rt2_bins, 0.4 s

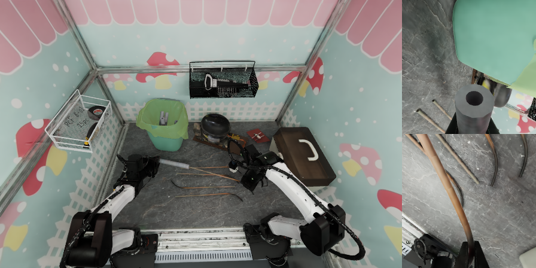R 190 -224 145, 7 7 -100, 72 -69 0, 5. L 363 208 130, 78 -39 -49, 48 -14 87, 19. Camera -108 29 908, 63 -6 -77, -8 -100 2

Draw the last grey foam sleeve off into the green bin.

0 121 125 123 128 128 132 255 141 159 179 154 104 130 238
